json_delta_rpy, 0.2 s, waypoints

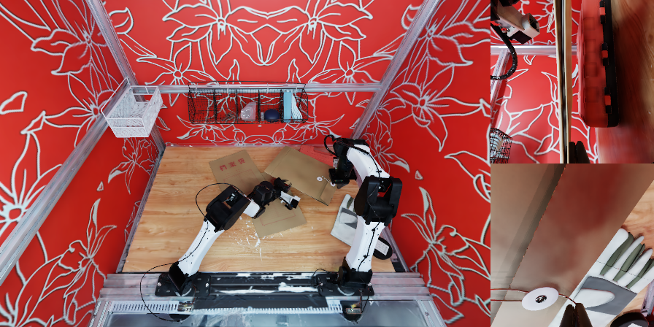R 379 -365 111, -9 -15 -98, -9 -98 16, 0. L 424 -156 85, 56 -83 -2, -2 0 -100, 3. Camera -130 65 881, 65 0 -76, 0 -100 -1

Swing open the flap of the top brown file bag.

{"right": {"position": {"x": -5.3, "y": 42.4, "z": 16.8}, "rotation": {"roll": -0.1, "pitch": 0.3, "yaw": 0.1}}, "left": {"rotation": {"roll": 0.5, "pitch": 0.5, "yaw": -0.5}, "grip": 0.00}}
